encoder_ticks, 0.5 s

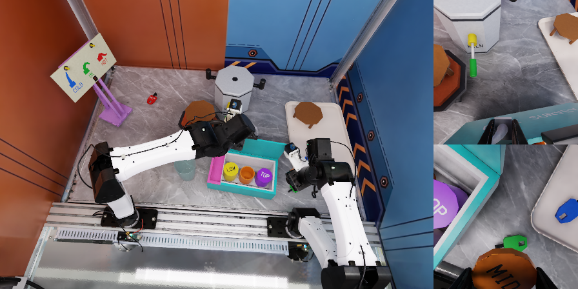R joints 2 47 43 -70 -2 -27, 161 -292 125, 30 5 -95, 49 -87 11, 57. L joints -64 98 91 -45 -28 -40, 268 -58 232, 67 -27 -70, -28 -95 10, 17. Camera -141 -9 913, 46 1 -89, 6 -100 2
2076,2587,2541,1257,2022,1736,57,1323,3167,3083,1537,1734,1593,17

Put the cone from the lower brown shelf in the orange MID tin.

2076,2586,2541,1255,2022,1735,54,1286,3199,3079,1538,1743,1560,14
